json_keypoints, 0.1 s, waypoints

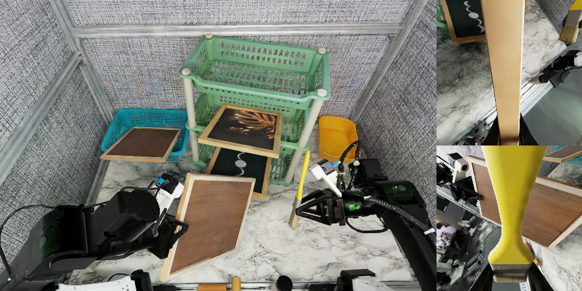R 150 -131 310, 0 98 -20, 68 -15 -72, 37. L 92 159 349, 41 -56 -72, -54 -78 31, 14. Camera -127 70 893, 64 0 -77, -1 -100 -1
{"right": {"points": [149.4, -248.6, 334.4, 130.5, -126.8, 331.1, 169.1, -135.3, 289.8]}, "left": {"points": [43.0, 226.1, 435.6, 82.5, 145.3, 354.3, 100.9, 172.0, 343.8]}}

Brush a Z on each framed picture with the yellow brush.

{"right": {"points": [182.0, -204.5, 334.8, 172.0, -86.3, 314.5, 186.2, -89.1, 300.7]}, "left": {"points": [47.7, 228.2, 437.5, 100.9, 153.0, 359.9, 98.5, 168.2, 346.2]}}
